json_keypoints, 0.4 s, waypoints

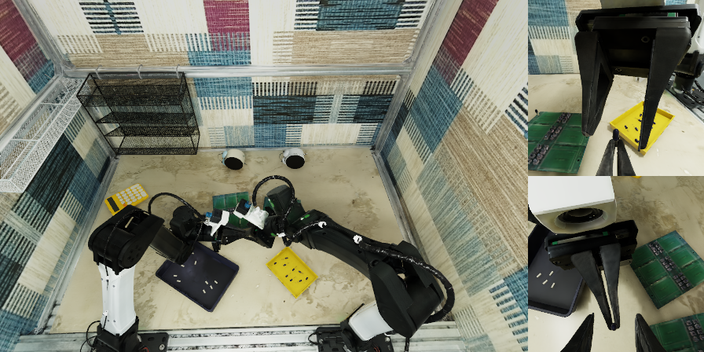R 277 -21 137, 25 71 -65, 94 -34 0, 37. L 278 -6 112, -9 -100 0, -100 9 1, 3. Camera -127 -61 884, 63 -1 -77, -3 -100 -1
{"right": {"points": [246.5, -106.6, 215.8, 250.2, -11.3, 137.5, 303.7, -30.7, 137.2]}, "left": {"points": [288.7, 113.7, 112.5, 266.9, -4.9, 112.1, 289.7, -6.9, 111.7]}}

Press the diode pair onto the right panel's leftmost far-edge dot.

{"right": {"points": [246.6, -106.9, 214.8, 254.5, -13.6, 136.4, 298.0, -29.3, 135.7]}, "left": {"points": [288.8, 113.6, 112.6, 268.4, -5.1, 112.2, 288.4, -6.8, 111.8]}}
